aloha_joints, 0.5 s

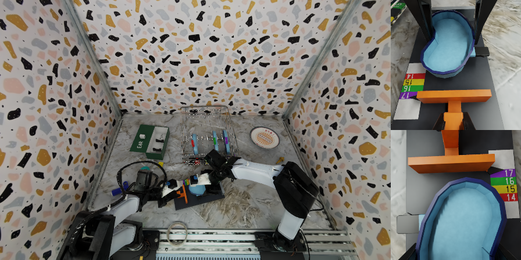R joints 46 106 64 -31 -26 -52, 212 20 48, -12 50 -86, 98 22 -1, 69. L joints -9 68 13 -2 52 50, 180 142 57, 21 -83 -51, -97 -25 0, 16. Camera -110 67 870, 64 -1 -77, 1 -100 2
[-0.156, 1.186, 0.222, -0.042, 0.904, 0.872, 0.17, 0.800, 1.845, 1.122, -0.543, -0.461, -0.904, 0.74]

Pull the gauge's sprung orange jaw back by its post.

[-0.149, 1.186, 0.222, -0.048, 0.909, 0.880, 0.01, 0.812, 1.878, 1.096, -0.513, -0.458, -0.898, 0.62]
